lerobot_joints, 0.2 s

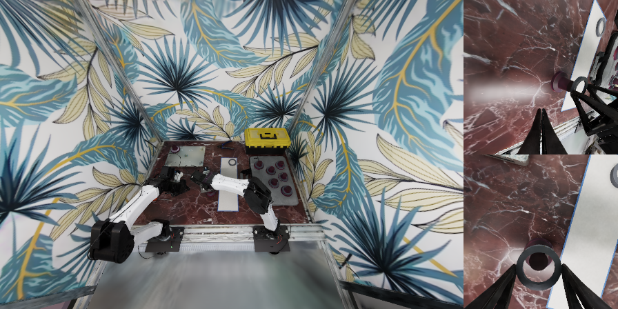R joints 62 116 92 -49 18 44, 256 69 85, 38 10 -92, 25 -97 0, 65. L joints -8 65 42 -44 24 -29, 230 201 100, 26 -45 -85, 20 -84 51, 0. Camera -110 -56 888, 62 -2 -79, -2 -100 2
{"right_j1.pos": 61.9, "right_j2.pos": 115.9, "right_j3.pos": 91.8, "right_j4.pos": -49.1, "right_j5.pos": 18.3, "right_j6.pos": 44.1, "right_grip.pos": 70, "left_j1.pos": -7.8, "left_j2.pos": 65.3, "left_j3.pos": 41.5, "left_j4.pos": -44.3, "left_j5.pos": 24.1, "left_j6.pos": -29.5, "left_grip.pos": 0}

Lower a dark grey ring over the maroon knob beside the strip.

{"right_j1.pos": 61.8, "right_j2.pos": 116.3, "right_j3.pos": 90.2, "right_j4.pos": -47.7, "right_j5.pos": 17.9, "right_j6.pos": 44.6, "right_grip.pos": 26, "left_j1.pos": -8.9, "left_j2.pos": 65.8, "left_j3.pos": 40.2, "left_j4.pos": -44.0, "left_j5.pos": 23.5, "left_j6.pos": -30.5, "left_grip.pos": 0}
